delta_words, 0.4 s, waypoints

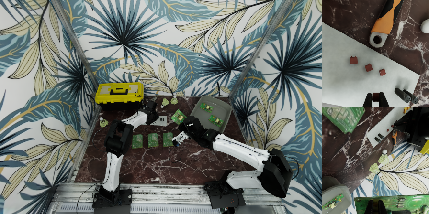R 132 711 429, -31 64 70, -71 -65 27, 7. L -45 845 569, 18 87 46, 84 -38 39, 8. Camera 887, 1 78 63, 100 -1 0

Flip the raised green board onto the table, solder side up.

R left 44 up 35 away 6 tipaway 8 ccw 21 tipleft 30 close 7 L left 4 down 1 near 17 tipnear 6 ccw 1 tipright 1 open 10
